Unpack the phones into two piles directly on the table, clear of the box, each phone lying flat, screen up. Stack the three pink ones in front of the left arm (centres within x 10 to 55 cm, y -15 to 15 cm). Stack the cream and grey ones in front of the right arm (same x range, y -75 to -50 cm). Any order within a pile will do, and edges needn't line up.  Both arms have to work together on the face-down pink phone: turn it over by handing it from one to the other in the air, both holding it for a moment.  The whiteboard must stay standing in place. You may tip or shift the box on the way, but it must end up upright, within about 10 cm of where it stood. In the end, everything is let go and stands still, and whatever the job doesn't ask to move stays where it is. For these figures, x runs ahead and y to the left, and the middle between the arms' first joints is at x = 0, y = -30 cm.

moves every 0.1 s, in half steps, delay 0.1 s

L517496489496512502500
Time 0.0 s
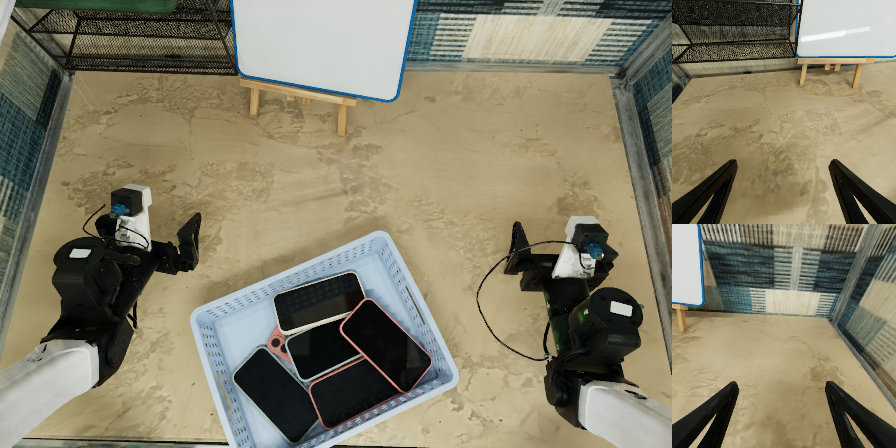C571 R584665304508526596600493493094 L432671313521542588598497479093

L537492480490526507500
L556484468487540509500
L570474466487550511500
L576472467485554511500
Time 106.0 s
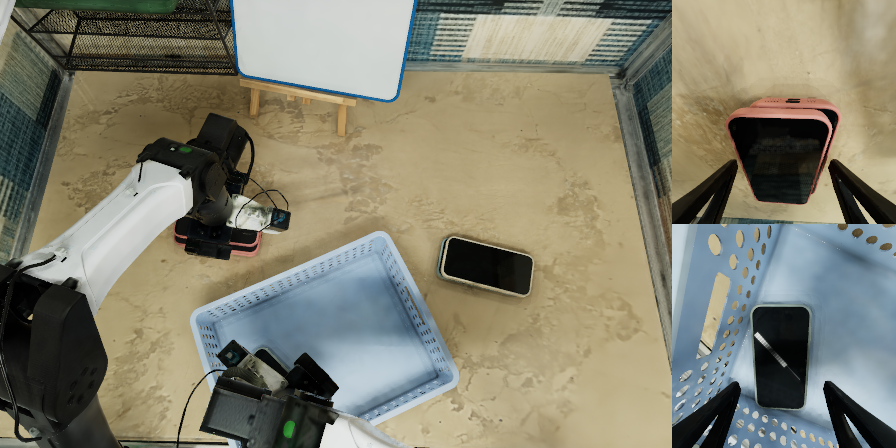C571 R479682242482598513569503573090 L452687310493600504487503401093

L495510480490498501500
L497506486494498500500
L497504488
L497504490
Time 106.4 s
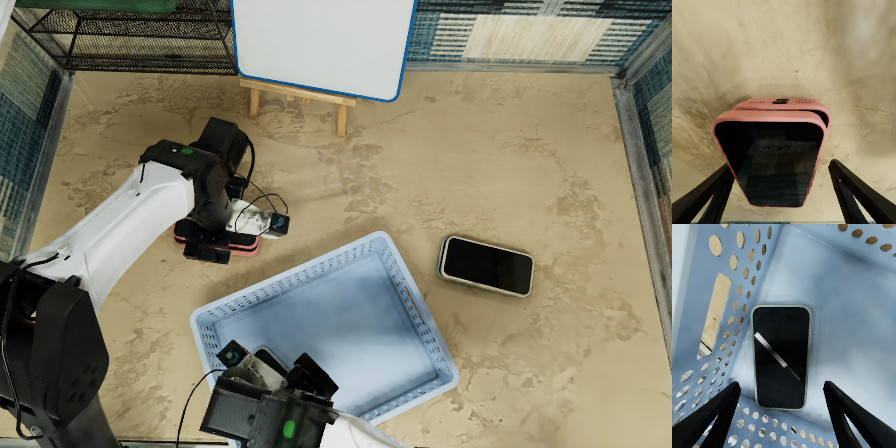C571 R479682242482598513569503573090 L452688308492600501487500401093

L500500494
hold
hold
hold
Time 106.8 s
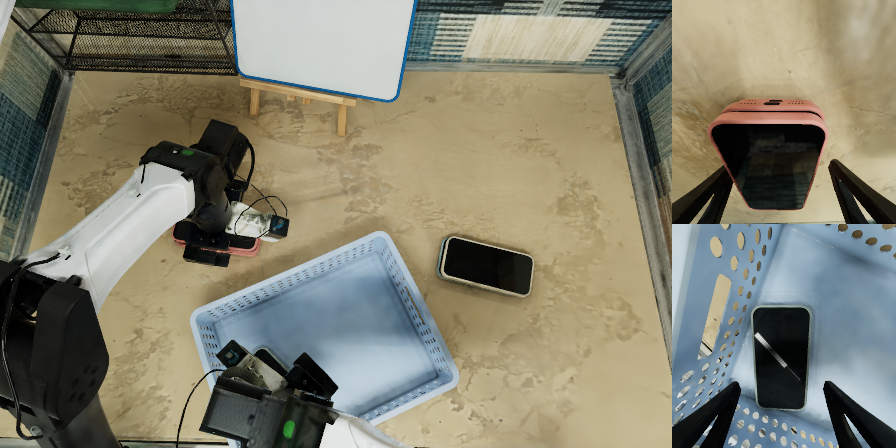C571 R479682242482597513569503573090 L451688307492600500488499401093

hold
R498520498502500498495 L500488508
R496538498506500496495 L503478516
R498550498506500496500 L503448518
R502554498504500496500 L503420520
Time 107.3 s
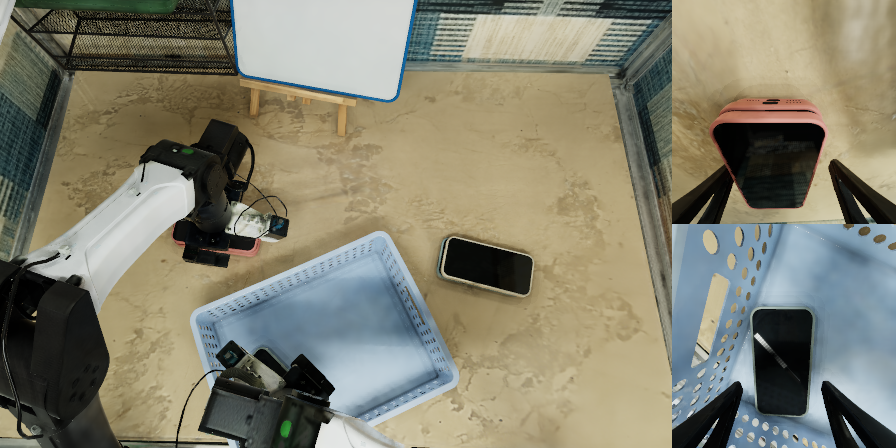C571 R478685242482598513568502573086 L451687307491600498488497401093

R500536502 L503426518
R496522504 L488426501
R496516504 L473422484
R500516504 L467414480506502500500
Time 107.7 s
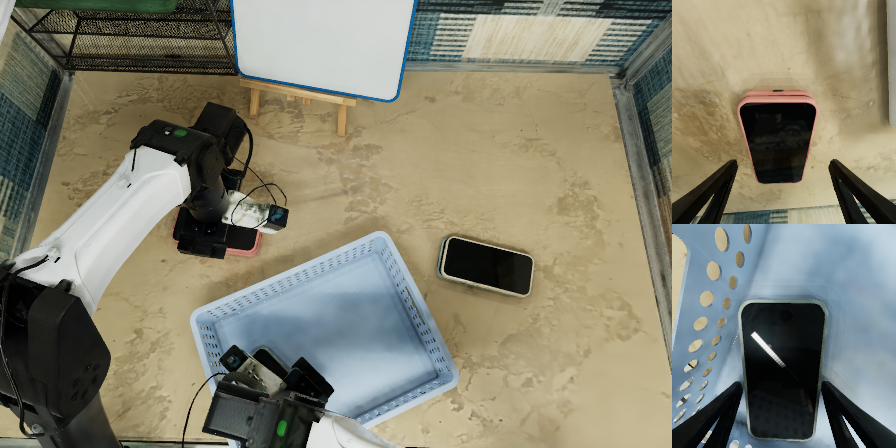C571 R478691241484598514568501573086 L451680307491599496488495401093

R504514502 L456402477510502497500
R504512500 L450406469510504497500
R506512500 L450420467508504498500
R506512498 L466446476506506500500
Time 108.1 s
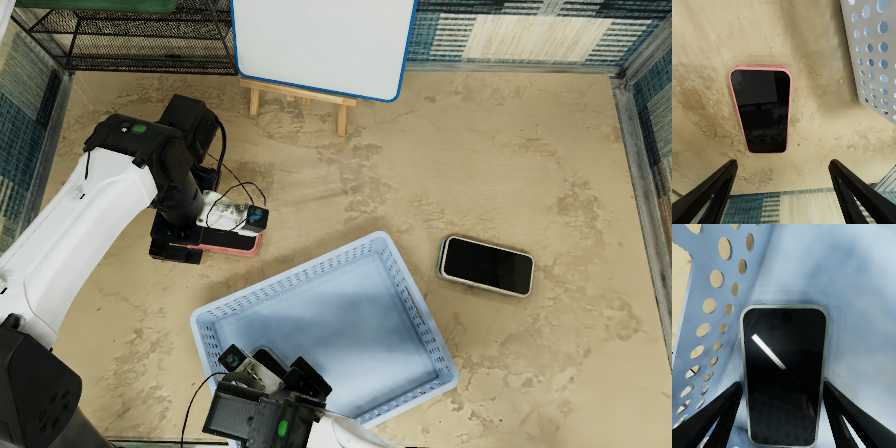C571 R477692242482597515568502573086 L445669302491600496489495401093

R506512496 L483466491506506500500
R508512498 L496480502508506500500
R508512498 L498482506508506500500
R508512496 L499480508510504499500
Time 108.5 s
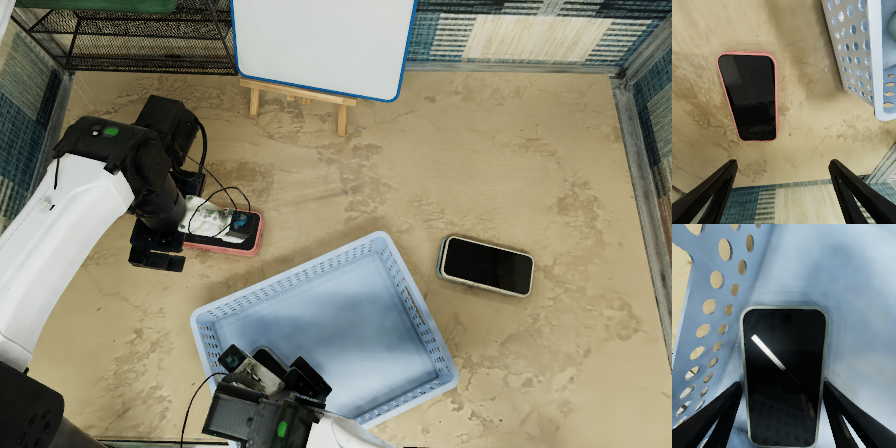C571 R477692242482597515569501573086 L442666299491599495489494401093

R506512496 L499480510510504497500
R508512496500500496479 L499480510510504497500
R506510498498500496479 L499484510508502500500
R504508494496498498488 L501490510506502500500
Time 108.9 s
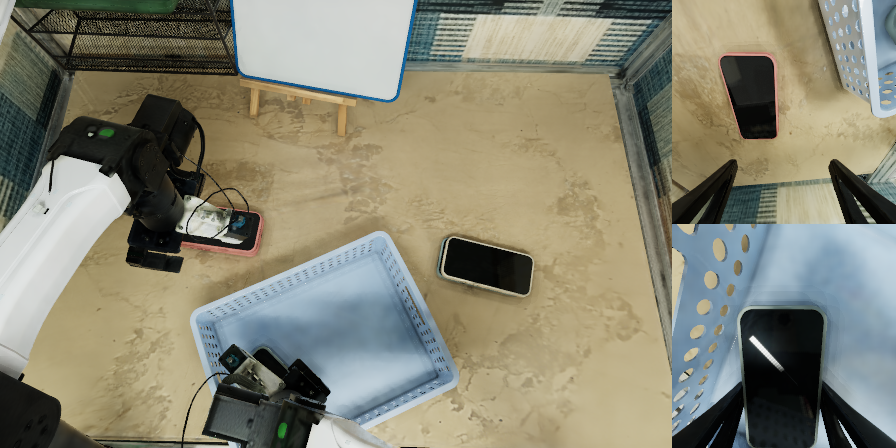C571 R477692242483597517569499573075 L442664299492600497487496401093

R504508494496498498491 L501498510
R504508494496498498491 L499498510
R504508494496498498491 L499498508
R502494498 L498498506
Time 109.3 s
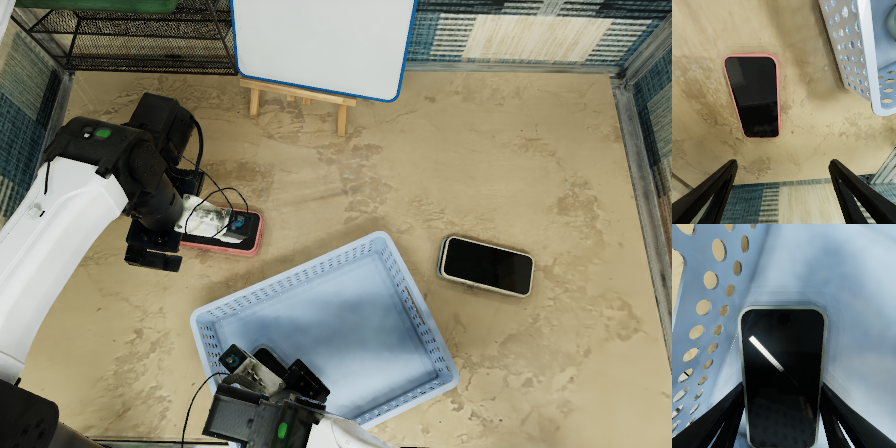C571 R477692242483597517569499573074 L442663299492600498486497401093

R500482502 L498498504
R500458506 L498498504
R497440508
R495434508
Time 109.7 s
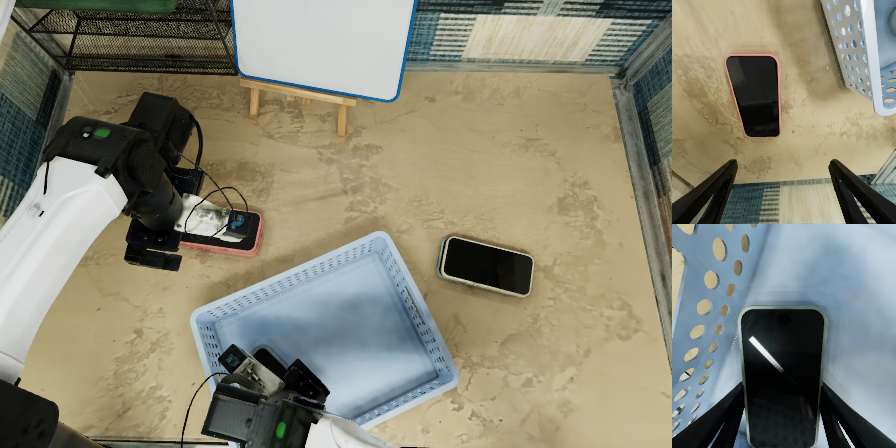C571 R478692242484597516569499573074 L442663300492600499486498401093

R491426513
R489422517504500506490
R489420517506500508490
R487420519507500510490
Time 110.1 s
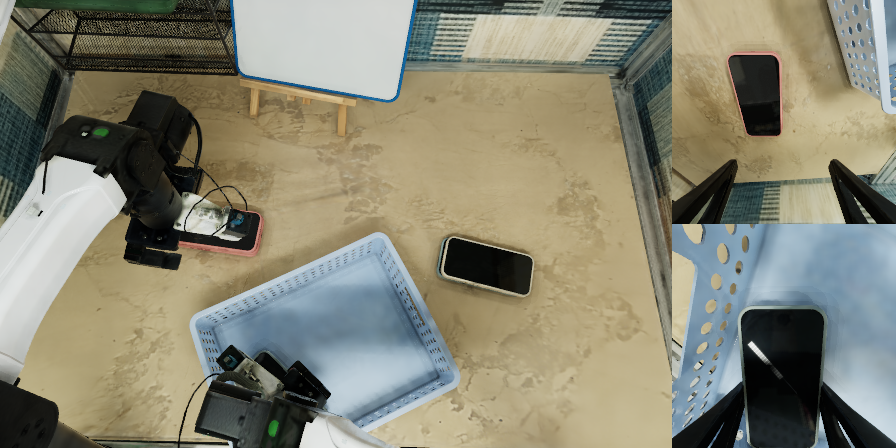C571 R479689241488599512568500573074 L442663300492600500486498401093

R487420519509500511490
R483418519509500513490
R483416521509500513490
R481412521509500515490
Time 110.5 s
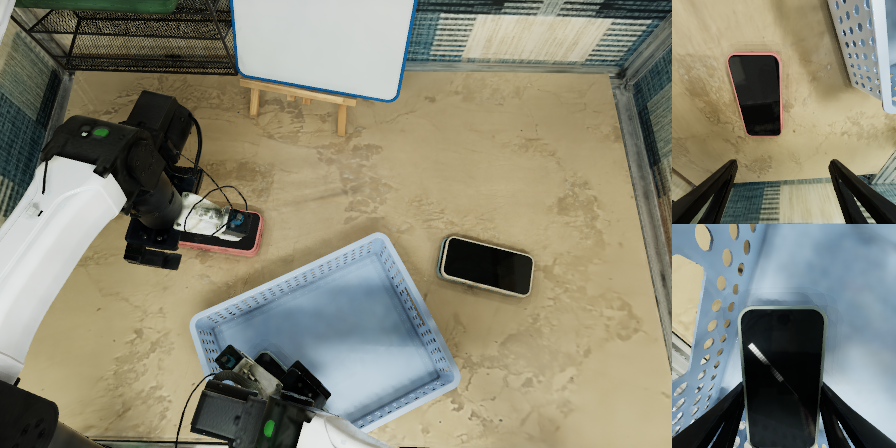C571 R479687240490599511568499573074 L442663300492600500486498401093

R481412521511500515490
R481418521511500517490
R483422521511500517490
R481424521511502517490
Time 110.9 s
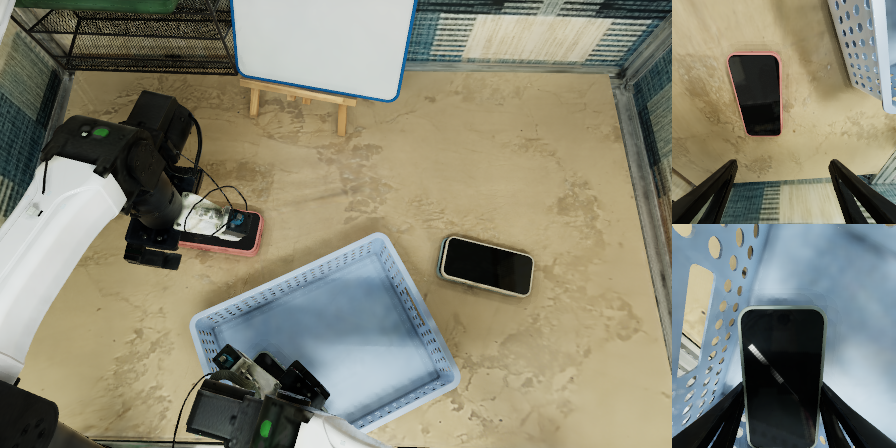C571 R479685240491599510568499573074 L442663300492600500486498401093

R481424521511500517490
R481424521511500517490
R479424523511502519490
R481430521511502517490
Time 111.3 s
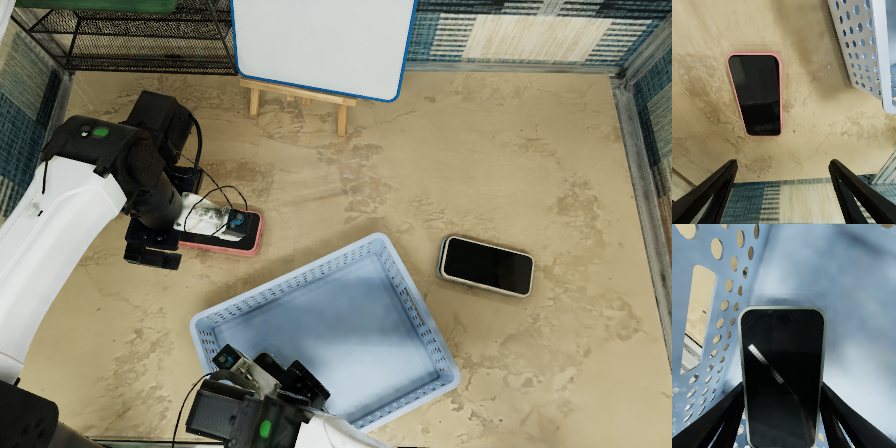C571 R479683240490599510568499573074 L442663300492600500486498401093

R487446519509502513490
R495472512506500506490
R502498506
R504510502
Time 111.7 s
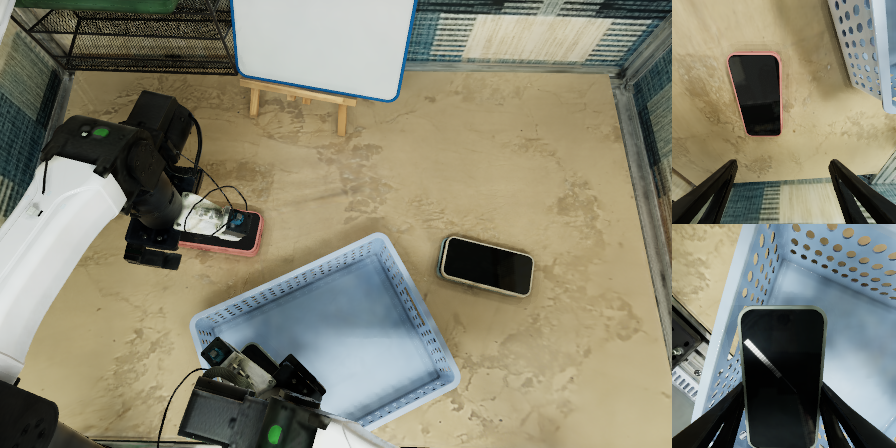C571 R476674243483597515568501573074 L442663300492600500486498401093

R502510500
R502510498
R502508498
R502508498
R502508498
R502508498
R502508498
R502508498
R502480498
R500452500
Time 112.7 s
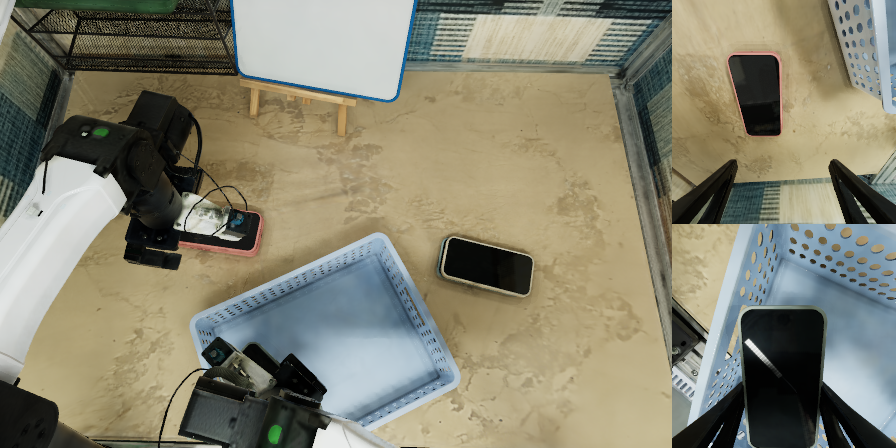C571 R477674243483597515568500573074 L442663300492600500486498401093

R521416511500498500490
R538388526500494502490
R566406536500490502490
R585424539500486502490
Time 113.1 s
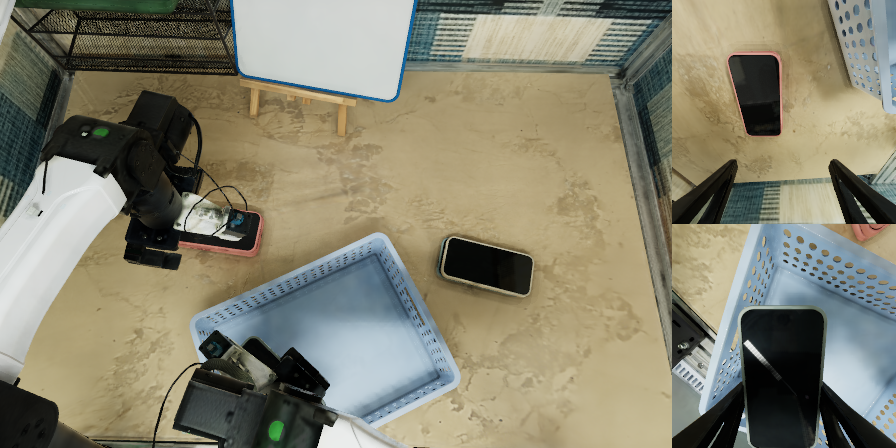C571 R480666246485598515567499574074 L442663300492600500486498401093

R588450535500482502490
R567476518498482500490
R561488516496482500490
R559490520496480502490
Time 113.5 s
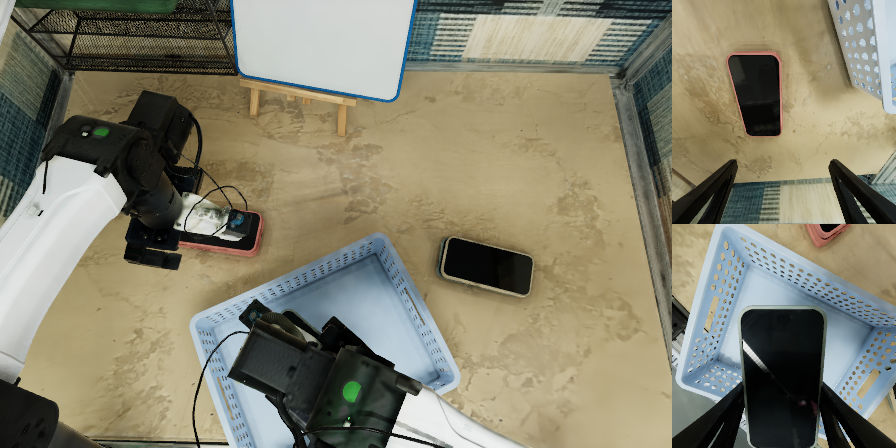C571 R493660254485598516565497576074 L442663300492600499486498401093

R570486526498478504490
R554480523500482508490
R552478523500482508490
R552482523500480508490
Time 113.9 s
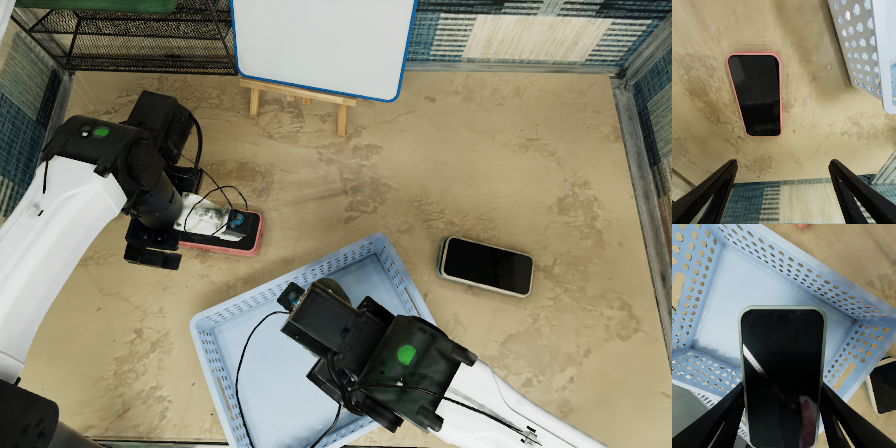C571 R503660259487598514561497579074 L442663300492600499486498401093

R562486526499478508490
R549486521499482508490
R549484521500480508490
R551486521499476508490
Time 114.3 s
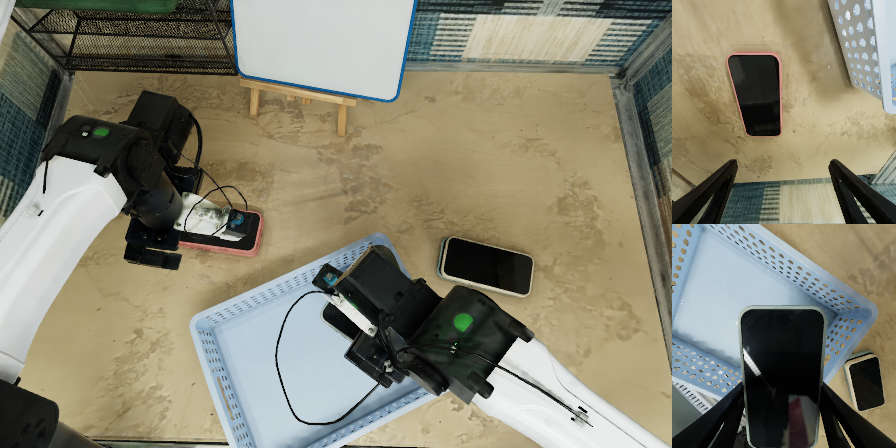C571 R515660265486598514557497582074 L442663300492600499486498401093

R562488522498476506490
R551486519498480506490
R549486515498478506490
R551488515499476508490
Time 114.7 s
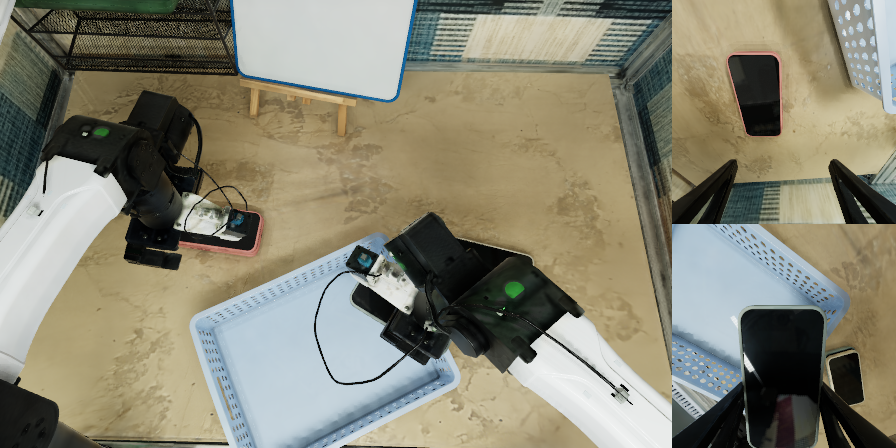C571 R525659272485598513552496585074 L442663300492600499486498401093

R561488520497476508490
R549488513499480508490
R547486511499476508490
R545486515499474508490
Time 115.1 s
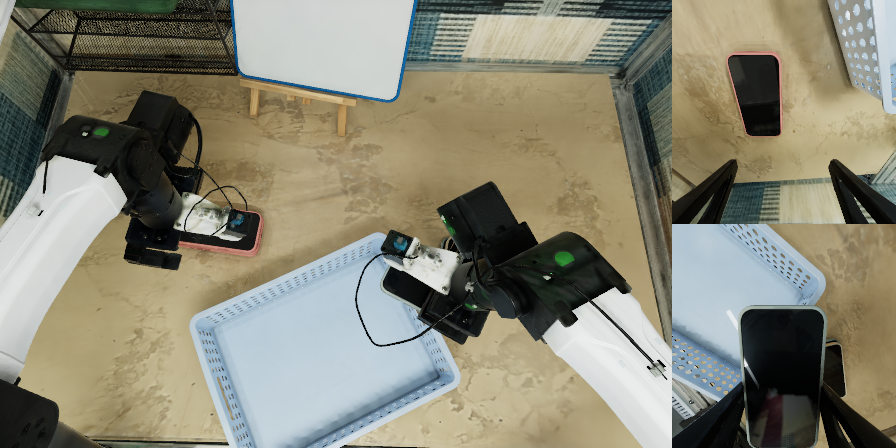C571 R535660277485598512549496587074 L442663300492600499486498401093

R558486522499474510490
R543484521499480508490
R540486526499478508490
R540490528497476510490
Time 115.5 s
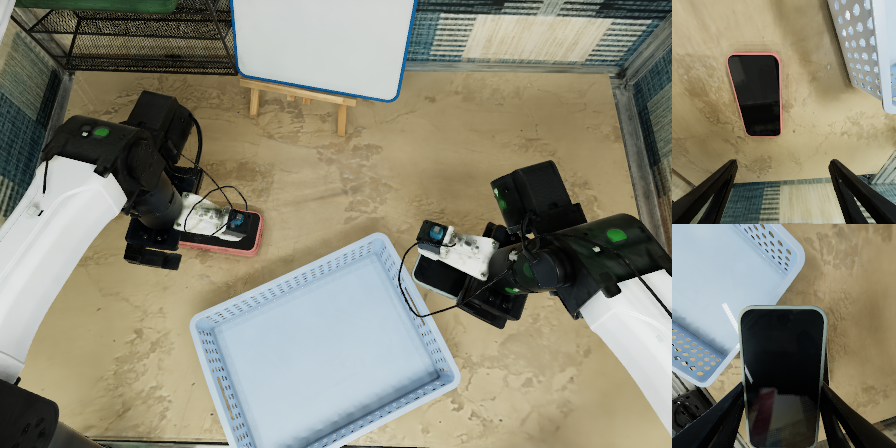C571 R547659282485598512542496591074 L442663300492600499486498401093

R550492533497476510490
R542492523499480510490
R533504520499478510490
R533518520497478510490
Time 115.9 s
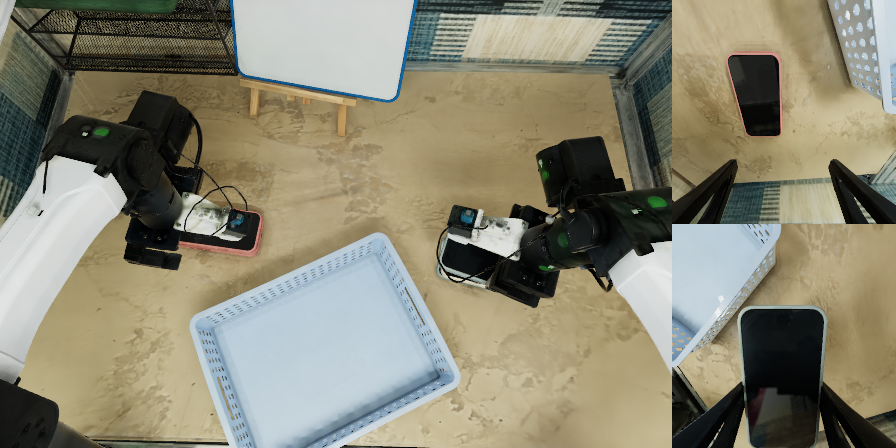C571 R558660288484598510536496593074 L442663300492600499486498401093

R540528528497478510490
R532522524499484510490
R509534517503486512490
R491548513505488512490
